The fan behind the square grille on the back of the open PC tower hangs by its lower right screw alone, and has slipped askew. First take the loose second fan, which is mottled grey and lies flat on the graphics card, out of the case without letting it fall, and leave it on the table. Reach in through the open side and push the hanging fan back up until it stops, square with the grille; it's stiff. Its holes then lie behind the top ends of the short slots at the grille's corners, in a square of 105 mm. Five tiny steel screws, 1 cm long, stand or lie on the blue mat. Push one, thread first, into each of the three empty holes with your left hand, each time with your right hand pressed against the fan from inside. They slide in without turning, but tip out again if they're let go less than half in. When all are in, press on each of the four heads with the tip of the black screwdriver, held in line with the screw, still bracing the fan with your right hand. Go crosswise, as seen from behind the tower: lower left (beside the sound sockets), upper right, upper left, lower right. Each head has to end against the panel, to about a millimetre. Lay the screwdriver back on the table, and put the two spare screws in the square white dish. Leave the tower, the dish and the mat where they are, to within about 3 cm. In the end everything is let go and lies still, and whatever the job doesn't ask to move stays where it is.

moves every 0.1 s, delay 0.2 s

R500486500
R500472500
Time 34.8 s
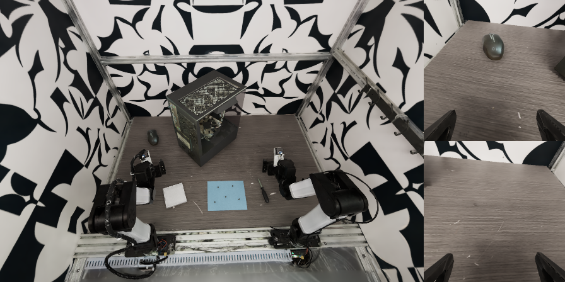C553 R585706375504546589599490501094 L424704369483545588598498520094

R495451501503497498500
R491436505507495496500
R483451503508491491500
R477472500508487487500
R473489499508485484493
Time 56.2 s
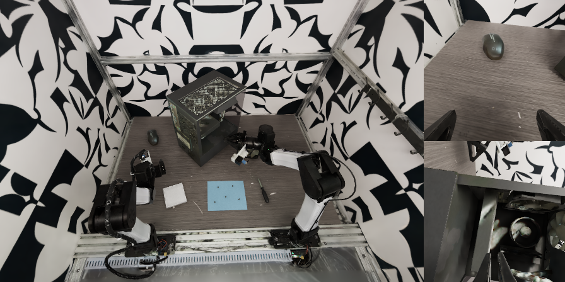C553 R516670380403510524487401489009 L424704369483545588598498520094

R492494499512497506491
R490497499512497506500
R490498499510498505500
R491496500510498505500
R491492500511498506500
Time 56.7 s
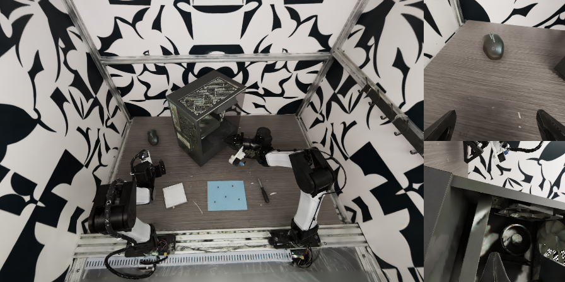C553 R513670379402502519494403477000 L424704369483545588598498520094

R493492502509499505500
R495493503507500504500
R497492503505501503500
R497492503504501503500
R497493504503502502500
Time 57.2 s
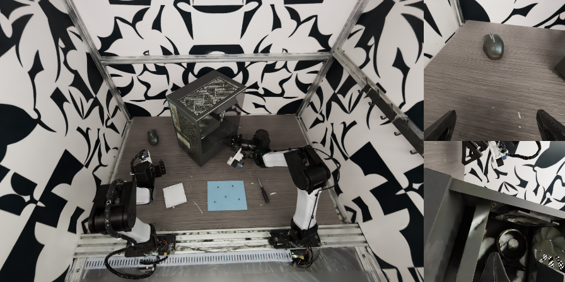C553 R511671378401498516497405470000 L424704369483545588598498520094

R497494504503502502500
R498496504503502502500
R499498503
R500500503
R500500503
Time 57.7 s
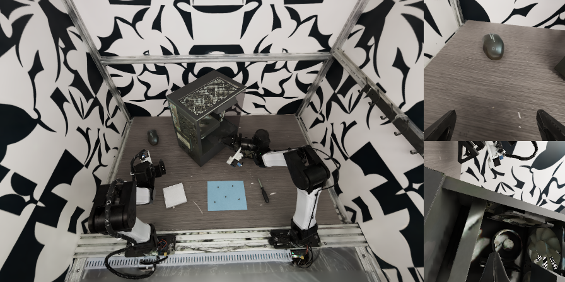C553 R510669378401495515499406467000 L424704369483545588598498520094

hold
hold
hold
hold
hold
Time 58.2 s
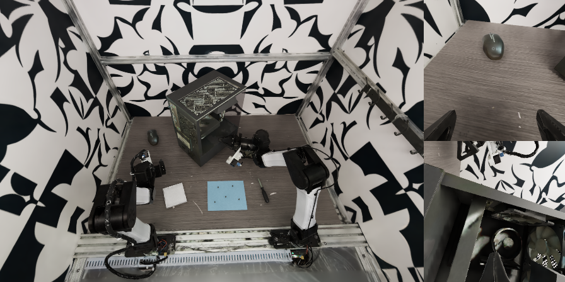C553 R510669379402495517499406466000 L424704369483545588598498520094

R490500501
R480500503
R467500505
R461502507498500498500
R470504507497501498500
R470505509497502498500
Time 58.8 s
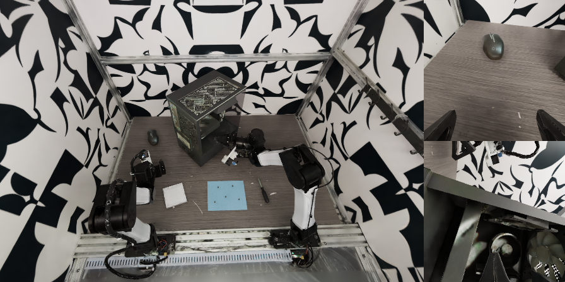C553 R503667380401493515501406465000 L424704369483545588598498520094

R468506510498503497500
R473506510498503497500
R474506507499502498500 L505494498502504500495
R477506507499502498500 L510488496504508499495
R478506508499502498500 L518478493507515498488
